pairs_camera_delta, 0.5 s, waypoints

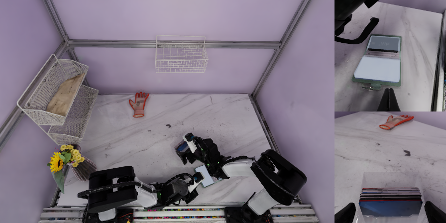R 91 183 907, -61 -19 77, 72 -54 44, 95. L 140 336 805, 77 -2 64, 47 69 -55, 0. Camera 889, 1 -63 -78

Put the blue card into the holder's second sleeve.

R: position x=-2 y=-5 z=-2 rotation rx=+0.4 ry=-0.6 rz=+0.3 grip=+1 | L: position x=+0 y=+0 z=+0
